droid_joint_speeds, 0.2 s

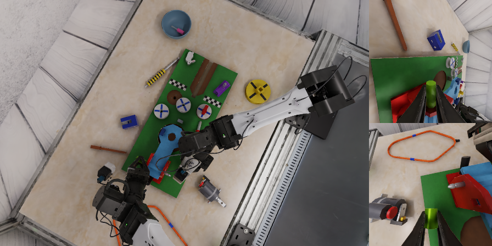R joints 49 116 76 -11 -24 -21, 285 117 70, 8 70 -71, 98 -19 -8, 21. L joints -4 111 73 -22 40 -23, 436 167 87, 33 -67 -67, -1 -71 71, 15. Camera 318 72 845, 6 -12 -99, -89 -46 0

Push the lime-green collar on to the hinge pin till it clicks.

[0.21, 0.03, 0.39, -0.50, 0.52, 0.63, 1.00, 0.00, 0.00, 0.00, 0.00, 0.00, 0.00, 1.00]
